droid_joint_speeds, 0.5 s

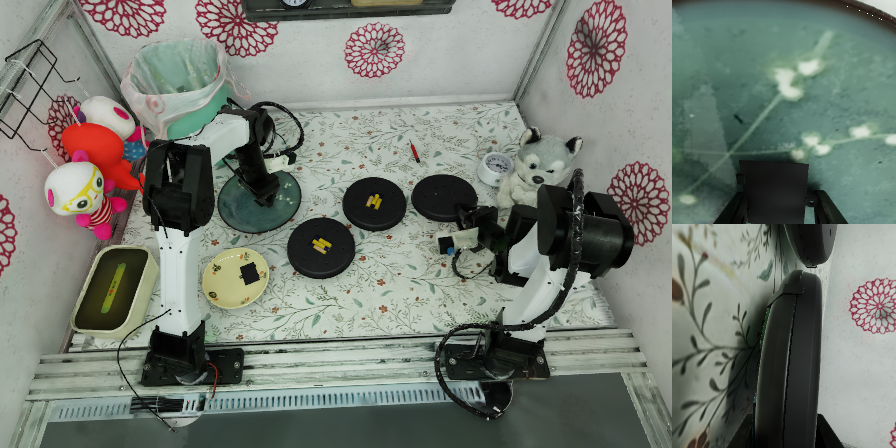R joints -15 101 14 58 -38 -106, 340 -288 41, 83 42 -37, 34 14 93, 31. L joints -14 131 104 -66 3 33, 413 196 26, -6 -4 -100, -73 -68 7, 41. Camera -198 -1 832, 55 1 -84, -1 -100 -2

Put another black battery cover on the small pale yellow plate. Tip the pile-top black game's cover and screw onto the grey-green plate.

[0.00, 0.01, 0.00, 0.00, 0.00, 0.00, 1.00, 0.00, 0.00, 0.00, 0.00, 0.00, 0.00, 0.64]
